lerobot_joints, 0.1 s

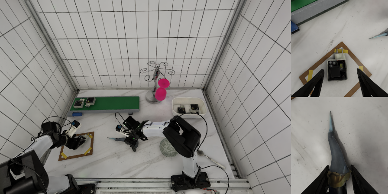R joints 48 107 61 -18 -8 -14, 262 23 28, 19 42 -89, 90 -44 -1, 50. L joints 23 79 39 -31 29 50, 280 332 66, 45 -34 -83, -56 -83 3, 78. Camera -135 -68 860, 67 -4 -74, -9 -100 -2
{"right_j1.pos": 47.7, "right_j2.pos": 107.4, "right_j3.pos": 61.0, "right_j4.pos": -17.8, "right_j5.pos": -8.0, "right_j6.pos": -13.6, "right_grip.pos": 53, "left_j1.pos": 23.1, "left_j2.pos": 78.5, "left_j3.pos": 39.1, "left_j4.pos": -31.1, "left_j5.pos": 28.7, "left_j6.pos": 50.4, "left_grip.pos": 84}

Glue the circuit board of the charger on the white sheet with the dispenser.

{"right_j1.pos": 47.7, "right_j2.pos": 108.6, "right_j3.pos": 59.9, "right_j4.pos": -9.7, "right_j5.pos": -10.0, "right_j6.pos": -14.3, "right_grip.pos": 77, "left_j1.pos": 21.1, "left_j2.pos": 80.7, "left_j3.pos": 40.1, "left_j4.pos": -30.6, "left_j5.pos": 22.5, "left_j6.pos": 47.2, "left_grip.pos": 84}
